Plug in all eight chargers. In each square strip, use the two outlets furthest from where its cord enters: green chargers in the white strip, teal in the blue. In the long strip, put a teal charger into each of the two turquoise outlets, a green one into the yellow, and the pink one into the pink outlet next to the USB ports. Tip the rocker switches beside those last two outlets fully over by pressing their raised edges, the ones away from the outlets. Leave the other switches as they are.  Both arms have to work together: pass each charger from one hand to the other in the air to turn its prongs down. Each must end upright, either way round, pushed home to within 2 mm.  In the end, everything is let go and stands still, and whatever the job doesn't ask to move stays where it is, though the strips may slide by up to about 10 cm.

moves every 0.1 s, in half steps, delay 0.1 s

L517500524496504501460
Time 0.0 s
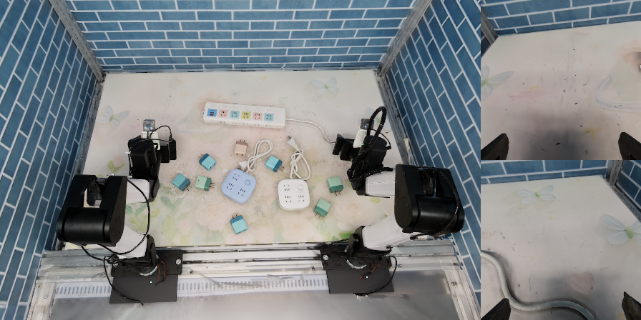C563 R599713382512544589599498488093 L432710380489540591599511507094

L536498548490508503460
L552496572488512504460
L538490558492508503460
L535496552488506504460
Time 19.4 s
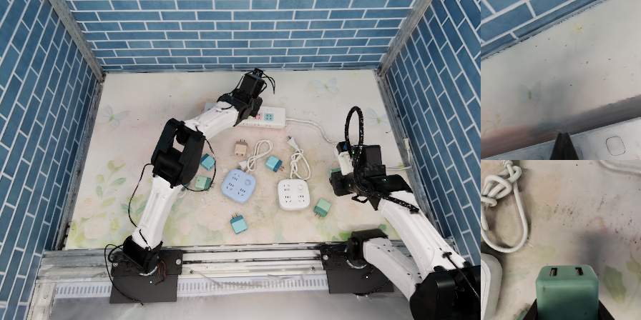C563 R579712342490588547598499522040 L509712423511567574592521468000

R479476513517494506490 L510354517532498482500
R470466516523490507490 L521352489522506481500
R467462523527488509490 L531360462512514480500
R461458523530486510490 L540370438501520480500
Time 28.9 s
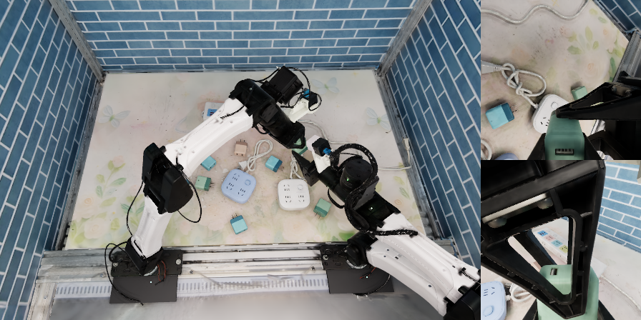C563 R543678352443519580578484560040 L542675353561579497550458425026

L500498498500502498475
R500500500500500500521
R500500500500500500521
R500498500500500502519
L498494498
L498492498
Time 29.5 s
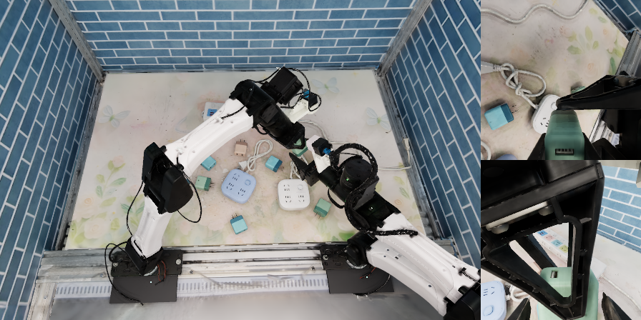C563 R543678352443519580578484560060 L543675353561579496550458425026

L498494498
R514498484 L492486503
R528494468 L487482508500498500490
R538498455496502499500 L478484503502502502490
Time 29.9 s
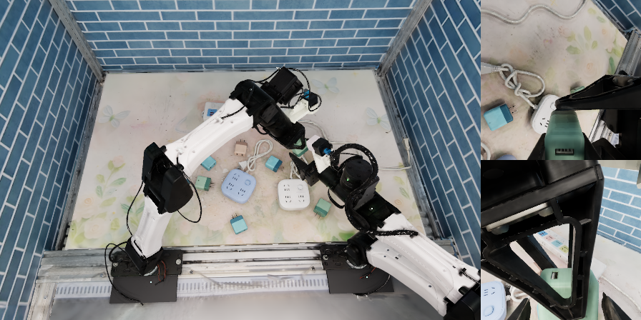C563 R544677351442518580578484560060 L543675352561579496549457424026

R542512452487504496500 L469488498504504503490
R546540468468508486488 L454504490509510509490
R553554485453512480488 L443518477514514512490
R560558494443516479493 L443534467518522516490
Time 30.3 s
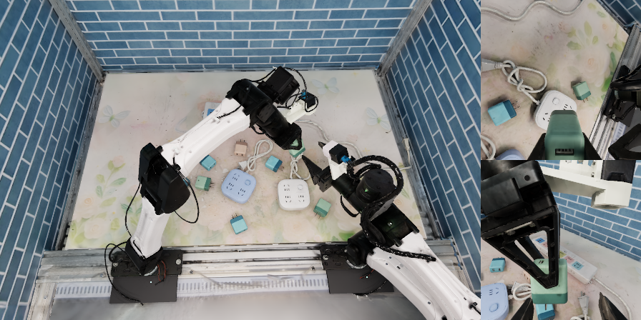C563 R551670346445515582581484557052 L539675351560580495547459422026

R558560494439516480500 L449544466524528517490
R555566491433514481500 L468552468531532518490
R555570489433514481500 L478558469533534518490
R554564485433514483500 L498556466533538520490
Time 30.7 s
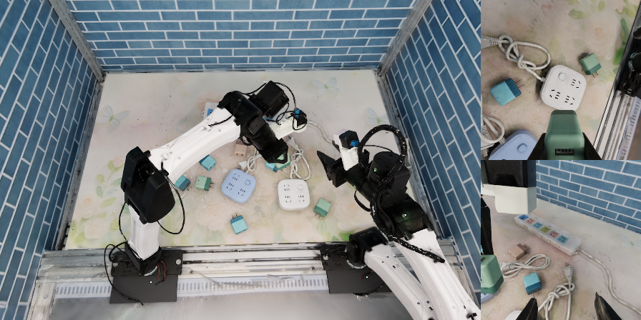C563 R561672348457538582586490549048 L531683344552585493539469413026

R554560481435512482500 L512554466535538520490
R554556479437512484500 L528552470535538520490
R555552477437512484500 L539558471533536520490
R551550473442510485500 L546560480527530521490
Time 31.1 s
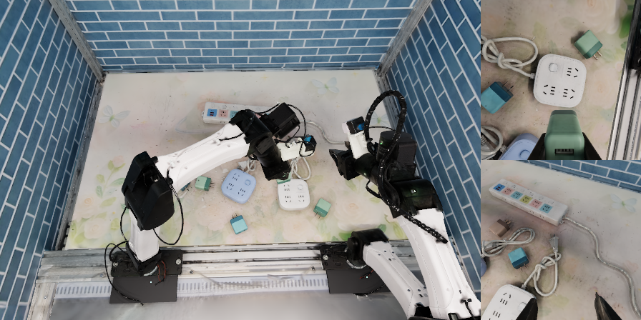C563 R571676350470562573591496541048 L534690335544589495520484403026

R545544472446508487500 L547568490523524521490
R536540469452506490500 L542564499519518520490
R522534467465502493500 L527540509516510512490
R522528467469504492500 L524528511513506508490
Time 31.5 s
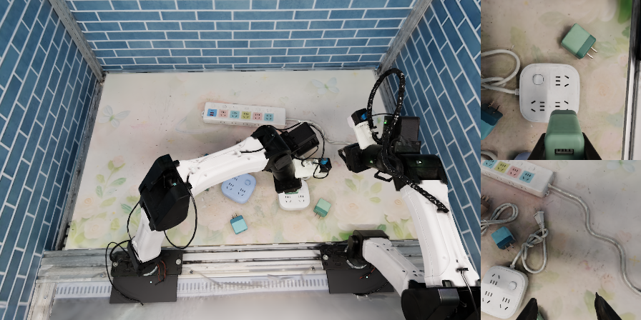C563 R578680351478578559594500535048 L540698330537593496506494400026

R522526471471506492500 L522524513511502507490
R527524478469508492500 L524530513509502507490
R527526478471506492500 L521536507505502509490
R523524475473504493500 L517534508505500509490
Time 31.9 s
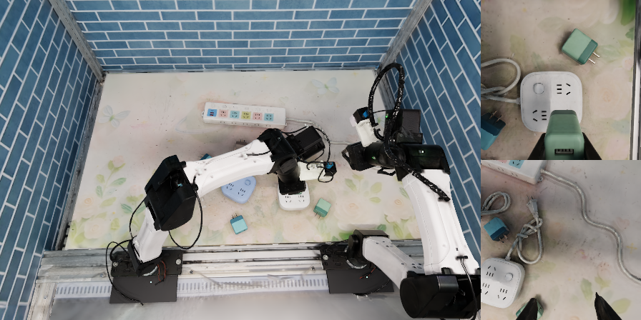C563 R581681350482584552595500532048 L543700330536593499503497400026

R519522473475504493500 L513532510505500507490
R517520474477504495500 L511530511505498505490
R517518476477504495500 L511532511505498505490
R517518476479504495500 L511534509503498508490
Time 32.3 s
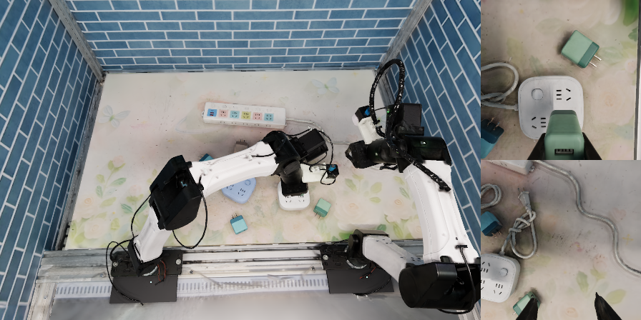C563 R584681350485587547595501530048 L545701330536593499502498400026

R511518476481502494500 L507536507503498508490
R507518475483500496500 L503532508501498508490
R505516475486500498500 L503524508503496508490
R503516475486498498500 L501524508503496508490
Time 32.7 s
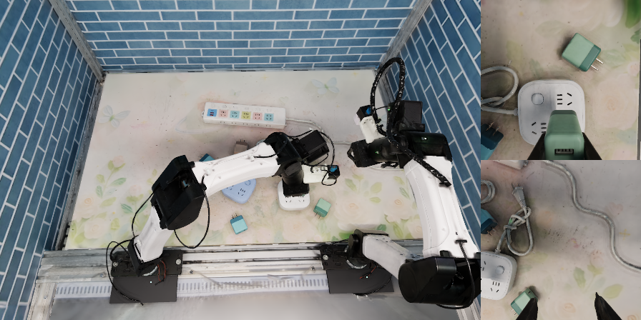C563 R585682350487589544596500528048 L546703330536593499502498400026

R503516477488498498500 L499524506503496508490
R503514479488500500500 L499524506501498508490
R502510486492500499500 L499522504501498508490
R501506492 L501516504501498506490
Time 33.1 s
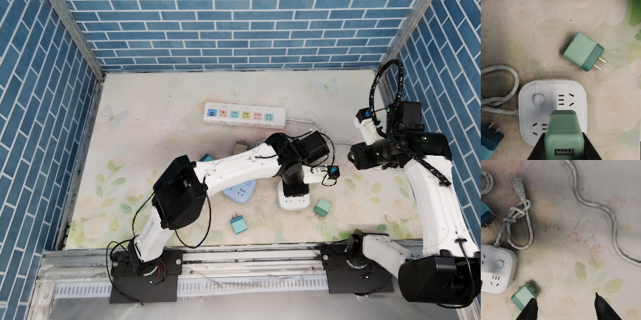C563 R585683348487591540596501529048 L546705331535594500502499400026

R499502496 L500504502
L500494500
L498492500
L498494498
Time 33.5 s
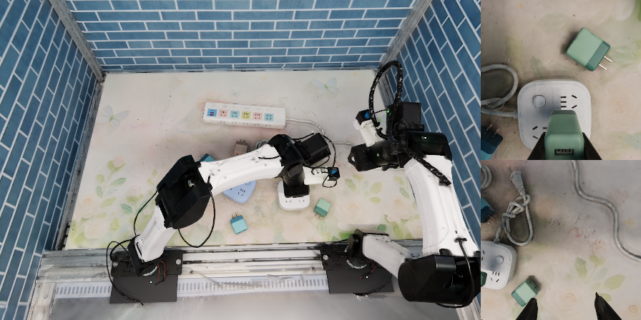C563 R586684347488592538596501529048 L547707331533594501502500400026

L498494498
L498496500
hold
hold
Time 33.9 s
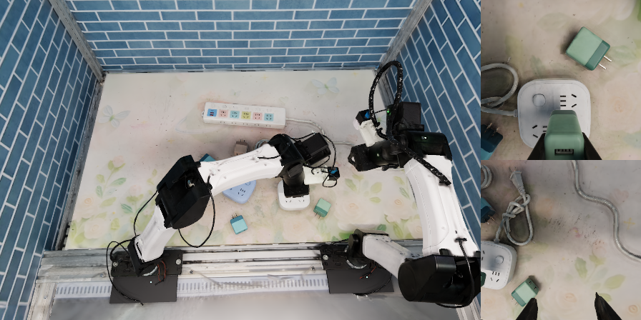C563 R586684347488592538596501529048 L546706331533594501503500400026

L508502499
L514506500
L518508500
L518516500500500498490
L516526498
L518526500
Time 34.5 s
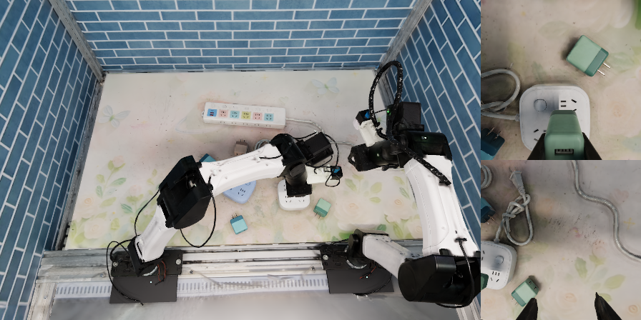C563 R586684347488592538596501529048 L548705331534594501503500400026

L518526502
L520522501
L516514502
L514508502
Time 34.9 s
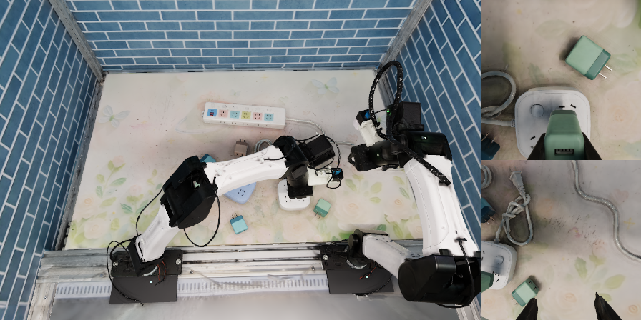C563 R586684347488592538596501529048 L550708331533594501503499400026

L512508502
L510510503
L510510503
L508510503
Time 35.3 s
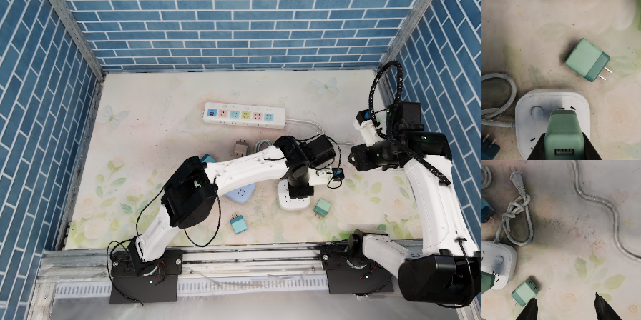C563 R586683347488592538596501529048 L550708331534594501503500400026

L508508503
L504506501
hold
hold
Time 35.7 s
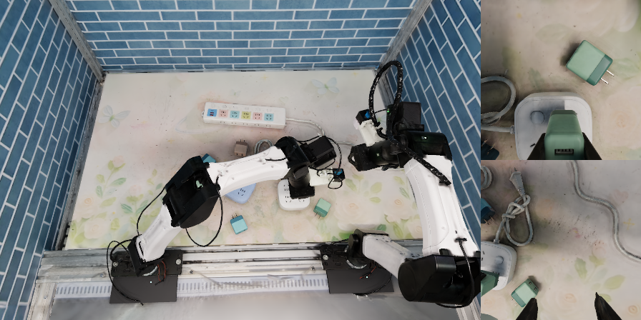C563 R586683347488591539596501529048 L551709331534594501503500400026

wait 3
L498506500
L498514498499498504490
L496520499
L496528497497498506490
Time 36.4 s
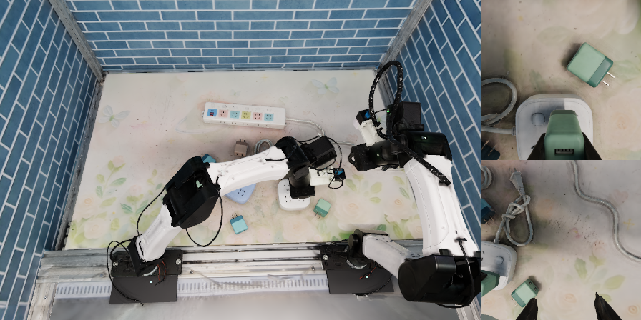C563 R586683347488591539596501529048 L552709332534594501503500400026

L494532497497500508490
L494536497495500509490
L494536497495500509490
L494532497497500508490
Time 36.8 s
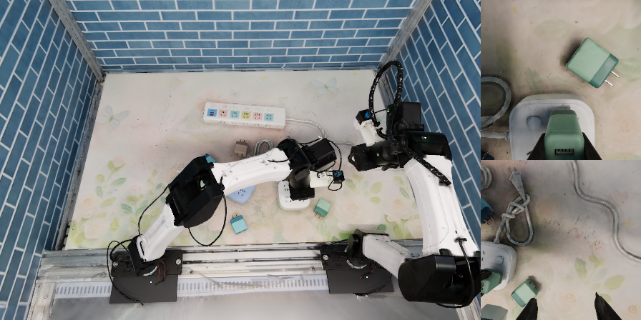C563 R586683347488591539596501529048 L551712331532595500504499400026

L475550491494500517490
L455572484491500525490
L441594478488500534490
L424616472483498543490
L423614470483500543490
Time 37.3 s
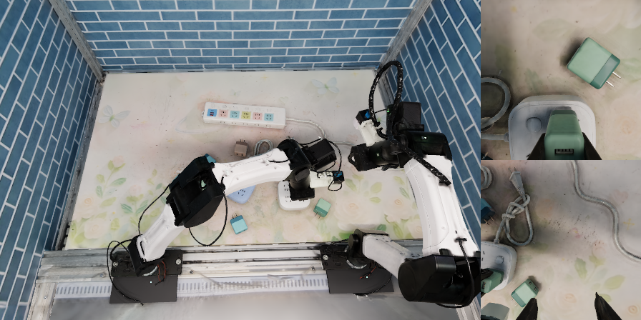C563 R586683347488591539596501529048 L551714331532595500504499400026

L428602471485500540490
L430600473485500538490
L430600473485500538490
L449572480489500528490
L468544486492500517490
L485524492497500506490
L502502500501500496490
L502504500
L498506498
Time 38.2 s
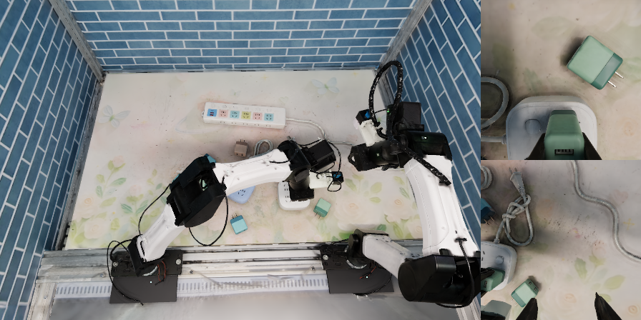C563 R586683347488591539596501529048 L552714332532595501504499400026

L496506499
L496506499
L496506499
L496506499
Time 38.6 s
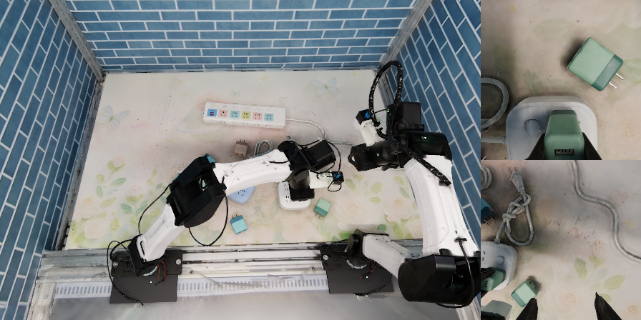C563 R586683347488591539596501529048 L552714332533595501504500400026

L496506499
L496506499
L496506499
L498506498
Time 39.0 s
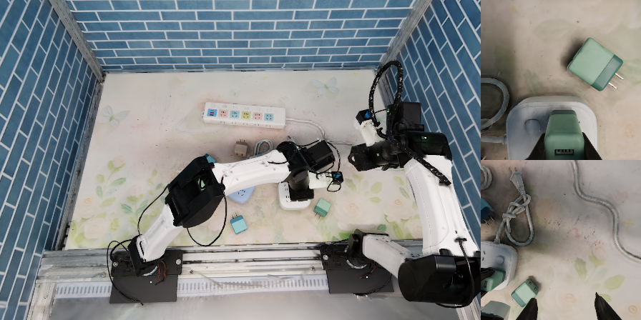C563 R586683347488591539596501529048 L552714332534594501504500400026

L498506498
L498506498
L498506498
L498490498500500498522
L500474498501500496522
L500448500503500492520
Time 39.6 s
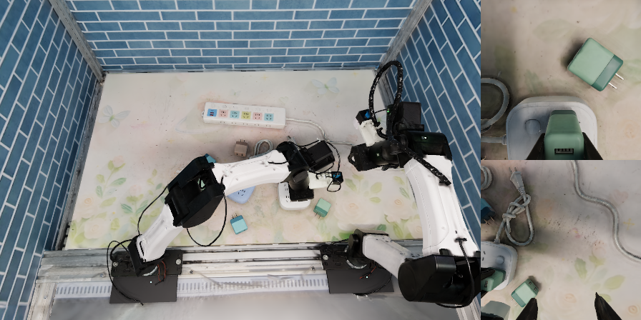C563 R586683347488591539596501529048 L551715331533594501504500400036

L504412501506500485500
L504386501509500479500
L502364502511500474500
L493368511511494474500
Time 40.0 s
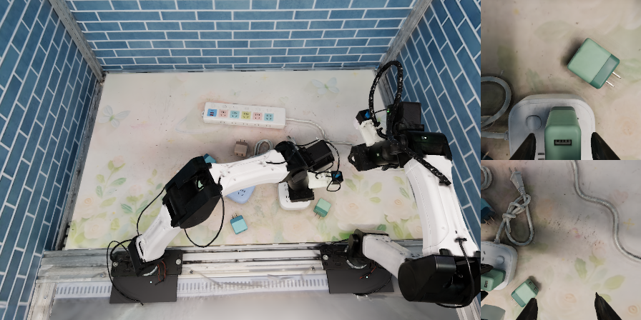C563 R586683347488591539596501529048 L551711331536593503504501400047

L482386518508488481500
L463430537499474492500
L446464551492462501500
L430486566489452508509
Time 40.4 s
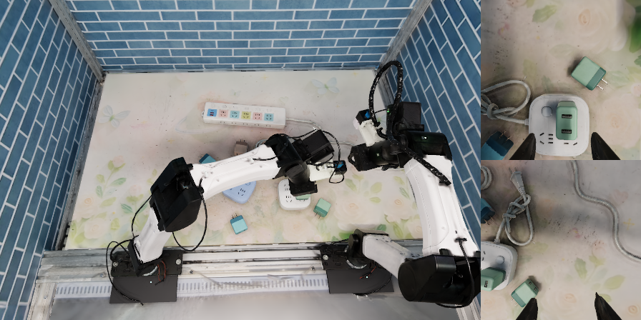C563 R586683347488591539596501529048 L551699333543590507509503401047

L424492568487448510509
L424492564485448510505
L427492562485448510500
L428496564485448512500
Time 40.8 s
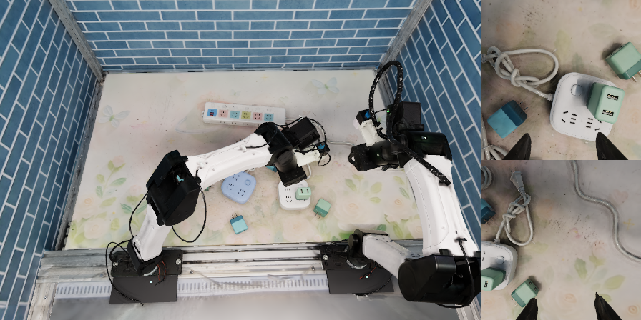C563 R586683347488591539596501529048 L541701344536593511534498406055

L428500564486446514500
L430502566486446514500
L432508565484446514500
L430510566484446514500
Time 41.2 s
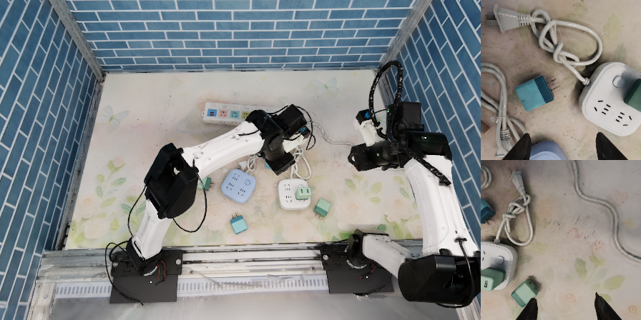C563 R586683347488591539596501529048 L531704353526596512557495418055

L428510564484446514500
L427510562484446514500
L427508562482446516500
L427508560482448516500
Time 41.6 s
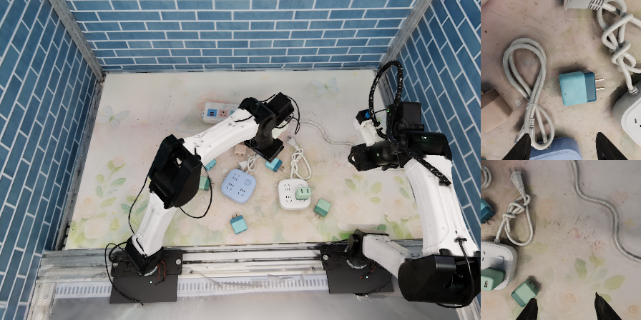C563 R586683347488591539596501529048 L522708364517598511577493437055

L426508554482450516500
L440504532486462514500
L445500525488466514500
L453498522487470512500
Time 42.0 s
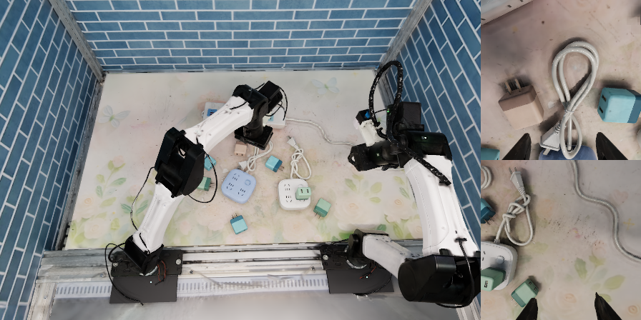C563 R586683347488591539596501529048 L513711373509599507590495457055

L457496526489472509500
L458498520491478509500
L457498514491480509500
L463494511491484509500
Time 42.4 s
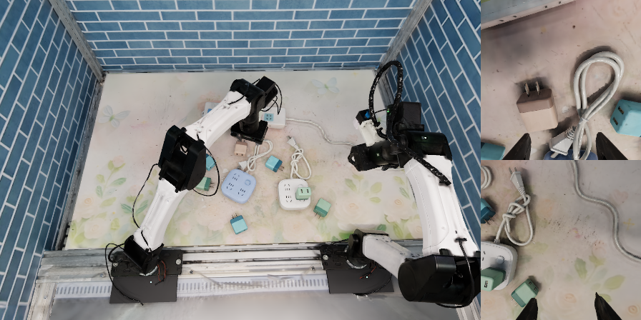C563 R586683347488591539596501529048 L509712377505600504595496468055

L469492512493484507500
L467494512493484509500
L467494506493486509500
L469494508493488509500
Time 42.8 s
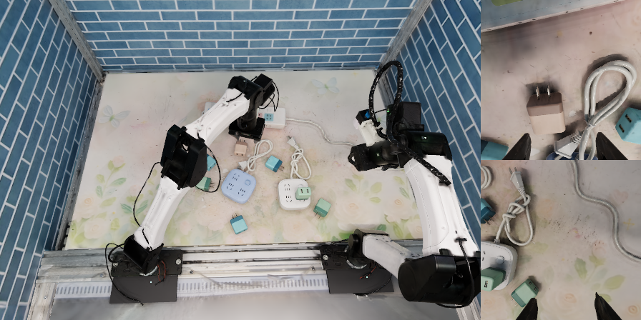C563 R586683347488591539596501529048 L508713379504600502596497474055

L469494508493488507500
L471492506495490507500
L472492500495492507500
L477490497497494506500
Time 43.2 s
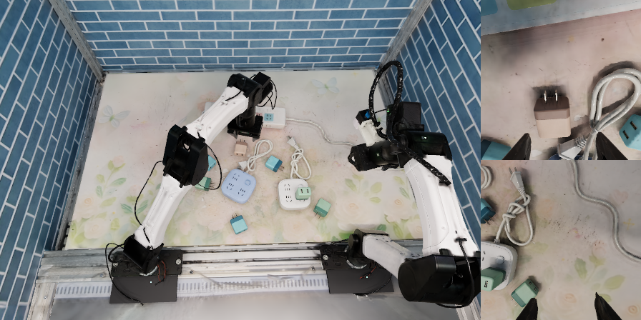C563 R586683347488591539596501529048 L506714381502600501598498478055

L481490496497496504500
L482490498497498504500
L482490498
L484490500
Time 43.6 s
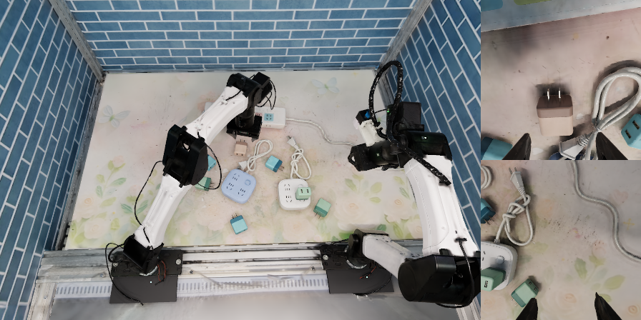C563 R586683347488591539596501529048 L505713381502600500598499479055

L488494500
L492498499
hold
hold
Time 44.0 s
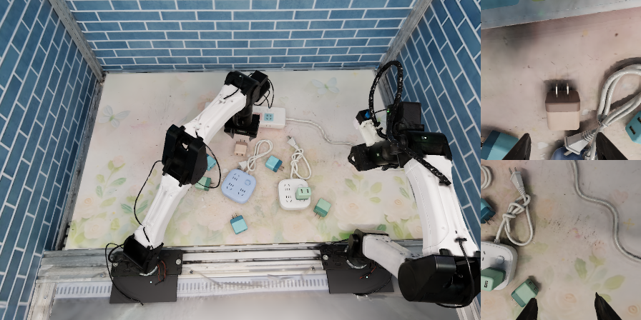C563 R586683347488591539596501529048 L503712381500600499598500480055

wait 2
L502514502502498500500
L502528502
L500542500
L503538504502496498500
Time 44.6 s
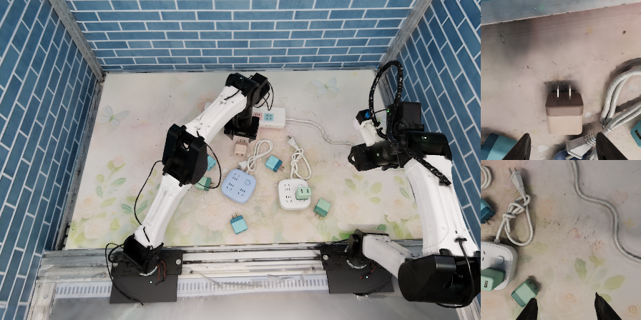C563 R586683347488591539596501529048 L503716380498600497598501480055

L507516509507496495500
L510508513509496493500
L507508509507496495500
L505502507507496495500
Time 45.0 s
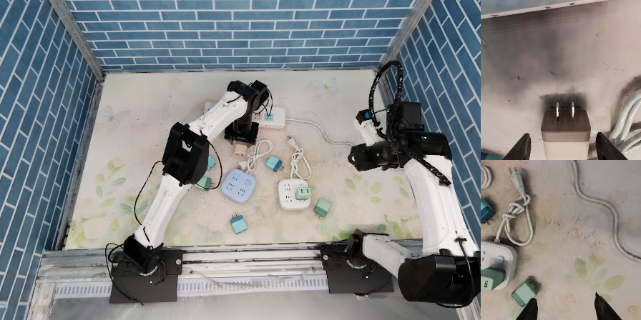C563 R586683347488591539596501529048 L503723380498600497598502480055

L505498507507496495500
L505500505505498495500
L505498505505498495500
L505498505505498495500
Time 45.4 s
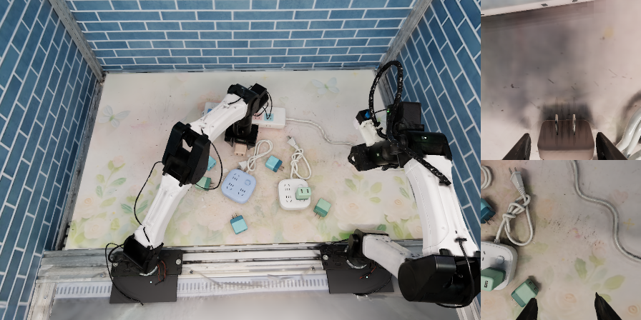C563 R586683347488591539596501529048 L503726380498600497598501481055

L503500504503498496500
L502498502503498496500
L502496502504498497500
L500494500
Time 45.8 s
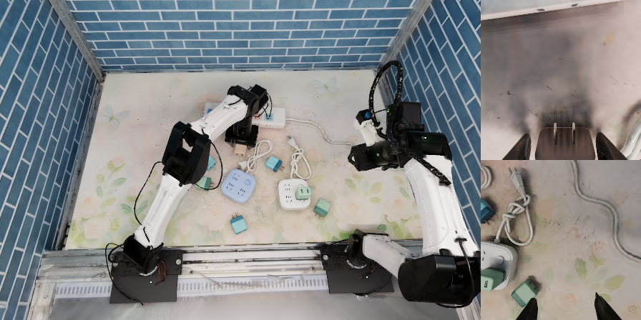C563 R586683347488591539596501529048 L503727380498600498598501481055

L502490502
L502490500
L500488500
L500488500
L500488500
L502486502
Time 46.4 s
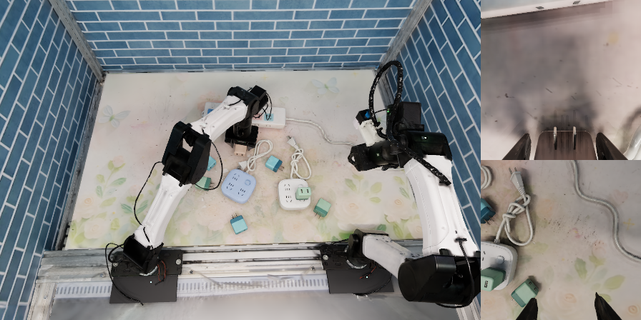C563 R586683347488591539596501529048 L503728380499600498598501481055

L502486502
L502486502
L502488502
L500488502
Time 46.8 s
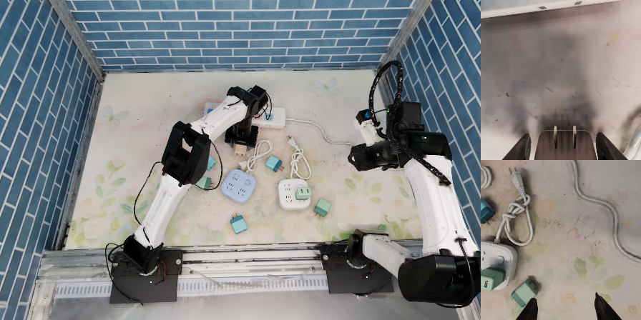C563 R586683347488591539596501529048 L503728381499600498598501482055

L500494500
hold
hold
hold
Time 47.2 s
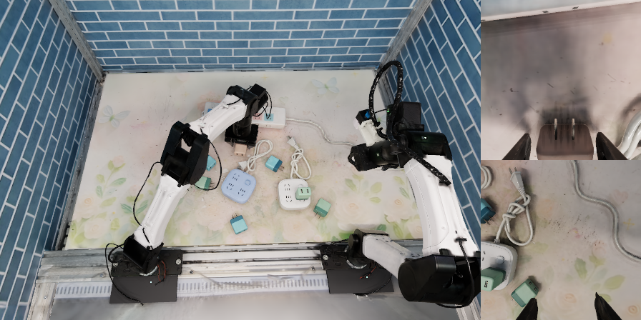C563 R586683347488591539596501529048 L503726381499600499598500482055

hold
hold
L500502500500500500460
L500502500500500500460
L500502500500500500462
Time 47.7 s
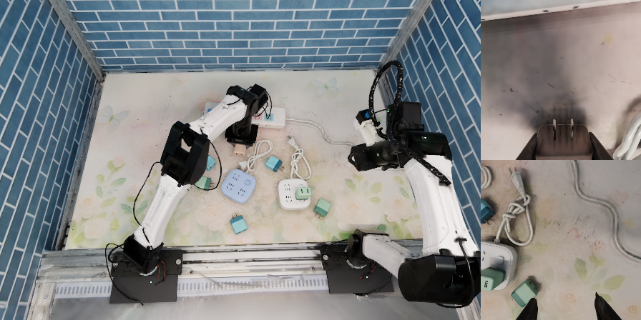C563 R586683347488591539596501529048 L503726381499600499598500482039

L500502498500500500462
L500502500500500500462
R485502494506484497500 L502486500502500498490
R470502488513468494500 L502470502503500496490
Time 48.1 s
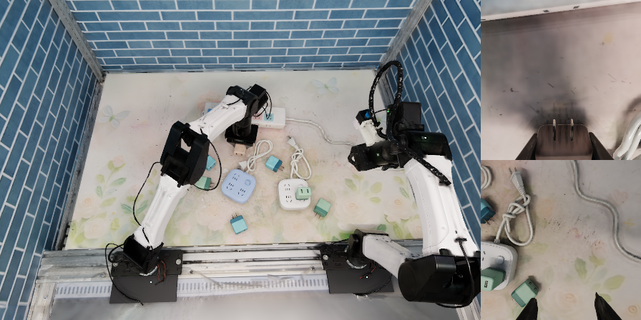C563 R586683347488591539596501529048 L503726381500600499598500482040

R461504483517456492500 L504454499505500495490
R453508480519450491500 L504442499507500493490
R453510482519448491500 L511434492507500489490
R454510484519446489500 L516436482503500490490
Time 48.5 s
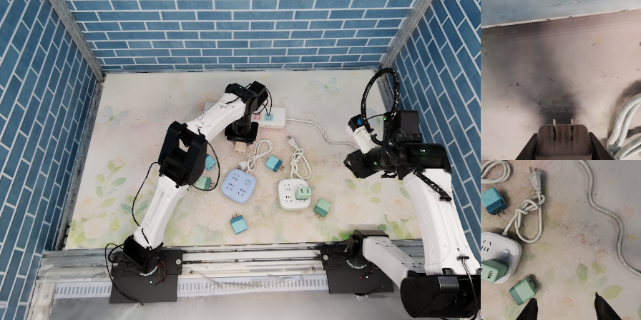C563 R581683344484588544589494545048 L503722381502600502598499482040

R454510484521446489500 L520442469494500489490
R452510484521444489500 L523450459488498485490
R452510484521444489500 L531452447482498482490
R452508484521444491500 L543444440479498479490
